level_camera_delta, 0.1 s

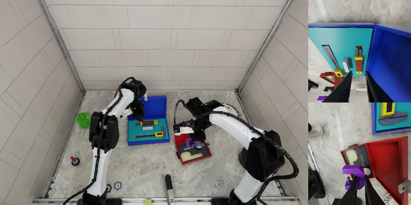R 196 759 407, -16 99 -4, 2 4 100, 15. L -70 784 553, 20 98 2, -9 0 100, 31. Camera 886, 1 76 65, 100 -1 0

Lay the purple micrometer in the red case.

R484522489513473508485 L500500500500500500499
